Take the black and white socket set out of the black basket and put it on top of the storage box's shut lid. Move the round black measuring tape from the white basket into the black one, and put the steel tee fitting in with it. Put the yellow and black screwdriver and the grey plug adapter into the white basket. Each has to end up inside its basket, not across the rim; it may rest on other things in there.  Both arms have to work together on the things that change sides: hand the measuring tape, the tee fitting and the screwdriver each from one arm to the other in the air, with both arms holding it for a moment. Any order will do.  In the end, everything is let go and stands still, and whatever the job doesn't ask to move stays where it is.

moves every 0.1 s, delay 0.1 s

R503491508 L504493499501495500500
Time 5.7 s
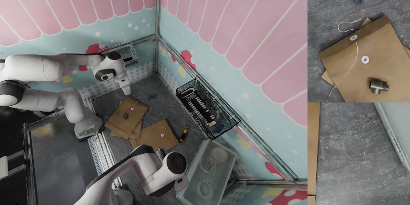C560 R517695265500600499551500414077e417609206 L443694395499600498549499413079e342609339

R507483515 L507486498502491500500
R513465531501500499500 L512472499503481501500
R517452544501500499500 L515461501504473501500
R520443557502501500500 L513451510505467502500
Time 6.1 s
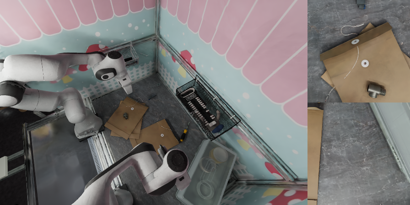C560 R520686269504600501551499414077e418608207 L446688395500600502561501421079e343609338

R523439564502501501500 L511447519505463501500
R525439567502502502500 L506446530505461501500
R526441567501502502500 L502448538505460501500
R527441567501502502500 L499450544506460502500
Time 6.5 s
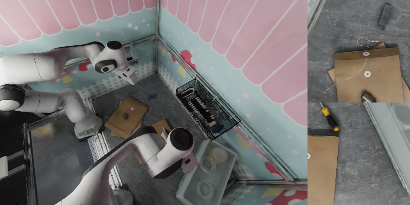C560 R525668284509600504551499414077e423606211 L448674400500600507584504445079e345609335

R526441568502501501500 L499452549506460503500
R526440568502501501500 L499453550507461503500
R525439567502501501500 L500453550507461502500
R526438567502502500500 L501454547507461502500
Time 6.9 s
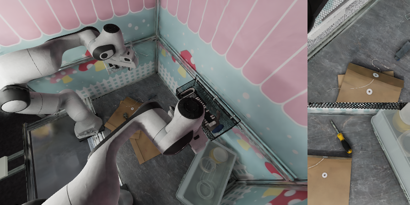C560 R532646304513599508551500414077e436603220 L446656414498599515599504488079e352607332

R527437566501502499500 L501453545506460501500
R528439565501502499500 L501455541506462501500
R529440564500502498500 L501457538506463501500
R526451554 L501466531505470501500
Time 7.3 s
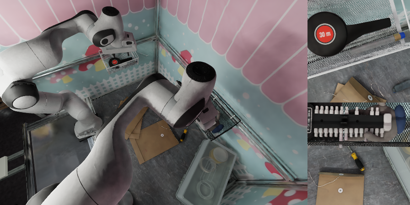C560 R538626321516598512551502414077e448602230 L445641426494598520596500527079e359605335

R523462546499502499500 L501474525504476501500
R517479531 L502486517502484502500
R512491519 L502494511501491503500
R507498510 L502499507500495503500
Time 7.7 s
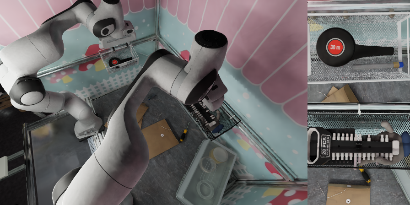C560 R543617331517598513551503414077e459604238 L445634431492597522590497544079e363604337

R504500505497501500500 L501501505500497504500
R502500504 L500501505500497504500
R501500503 L500501505500497503500
L501501505499498502500
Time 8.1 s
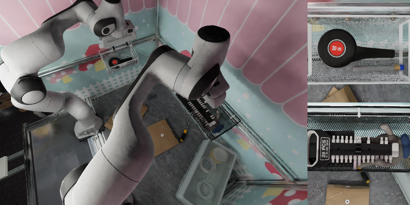C560 R544617332517598510550500413077e462605241 L444634431490597522589499546079e364604338

L502501504
L501500502
hold
hold
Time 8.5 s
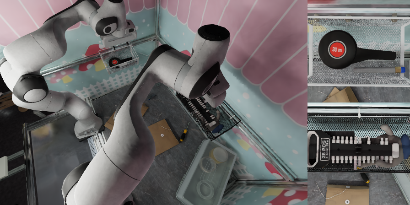C560 R544617333517598510550500413077e462606241 L445635432488597521588500547079e366603339

L499499498
L499500498
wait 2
L498500499
hold
L498500499
R508509503498502498500 L499511508502503498500
R517519507495503496500 L499521518504506497500
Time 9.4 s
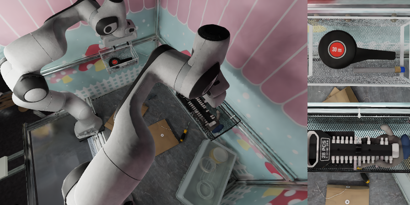C560 R544617332518598510550500413077e463606242 L445635432489597521588500547079e366603340

R532536516491505492500 L499541535507511494500
R544551526488506489500 L497558548509516491500
R554561534486507487500 L495571557510519490500
R558566537485508487500 L494576559511520490500
